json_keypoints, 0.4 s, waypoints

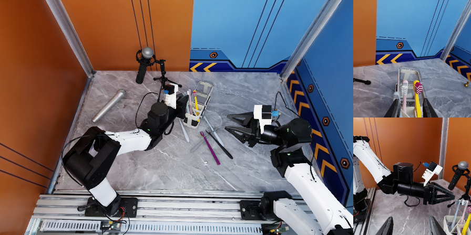R 226 -125 306, 28 96 5, 96 -28 -4, 42. L 407 26 211, 85 -52 -7, -49 -84 25, 26. Camera -98 44 849, 53 1 -85, 2 -100 0
{"right": {"points": [193.0, -240.6, 300.2, 196.6, -116.9, 307.6, 255.9, -133.9, 305.3]}, "left": {"points": [305.1, 88.5, 219.7, 396.1, 7.0, 216.5, 418.6, 45.6, 205.3]}}

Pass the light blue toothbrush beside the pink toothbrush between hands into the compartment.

{"right": {"points": [153.4, -220.5, 295.2, 123.0, -102.0, 315.1, 185.1, -102.3, 315.1]}, "left": {"points": [256.1, 97.3, 234.2, 345.5, 25.7, 191.5, 358.8, 67.4, 174.9]}}
